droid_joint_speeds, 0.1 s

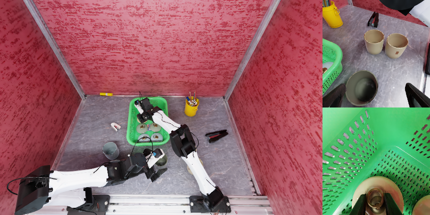R joints 35 150 132 -34 -6 -3, 517 83 45, 43 42 -80, 67 -75 -4, 24. L joints -67 75 38 6 -6 -4, 165 -51 160, 42 -75 -51, -87 -49 1, 88. Camera -96 -51 923, 62 0 -78, 1 -100 1

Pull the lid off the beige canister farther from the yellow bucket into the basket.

[0.01, -0.04, -0.08, 0.05, 0.02, -0.01, 0.84, 0.00, 0.00, 0.00, 0.00, 0.00, 0.00, 0.00]
